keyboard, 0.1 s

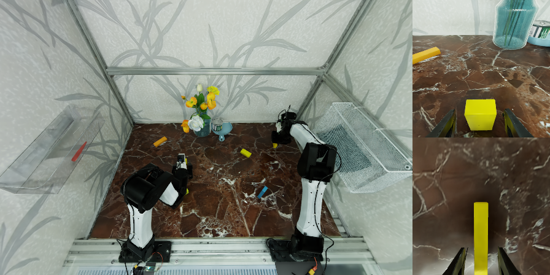R 437 765 606, 5 94 35, 99 0 -16, 40. L -124 753 444, -3 29 96, 100 0 4, 56. Camera 796, 0 77 64, 100 0 0

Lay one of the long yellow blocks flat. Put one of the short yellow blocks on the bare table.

R> w1 x4 L> x5
